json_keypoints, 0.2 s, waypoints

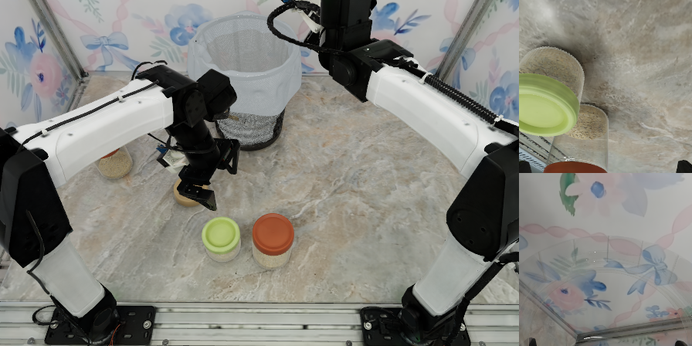R 505 -152 360, 97 -17 -18, 8 -46 88, 83. L 237 75 140, -13 -27 -95, 93 -38 -2, 93. Camera -121 -1 714, 56 0 -83, 1 -100 0
{"right": {"points": [389.1, -131.7, 381.5, 501.1, -128.4, 314.5, 509.6, -175.9, 405.6]}, "left": {"points": [252.6, 107.8, 254.2, 289.3, 54.2, 138.5, 184.6, 96.7, 140.9]}}

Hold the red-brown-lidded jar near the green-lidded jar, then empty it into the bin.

{"right": {"points": [411.3, -188.5, 343.5, 528.9, -169.3, 298.0, 530.3, -232.1, 357.7]}, "left": {"points": [218.6, 55.4, 268.7, 242.1, -4.9, 152.7, 148.7, 59.7, 155.9]}}
